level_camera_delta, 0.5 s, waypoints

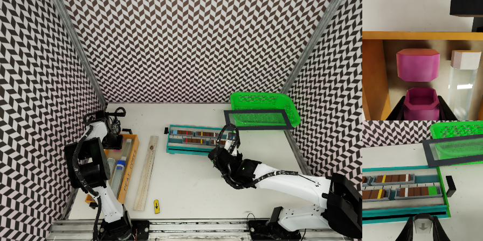R 208 713 421, 15 49 86, 99 -3 -16, 21. L -326 814 491, 1 98 20, 100 0 -6, 35. Camera 883, 0 77 63, 100 -1 0

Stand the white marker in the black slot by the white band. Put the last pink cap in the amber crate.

R467508525526492499489 L498498512507502500488
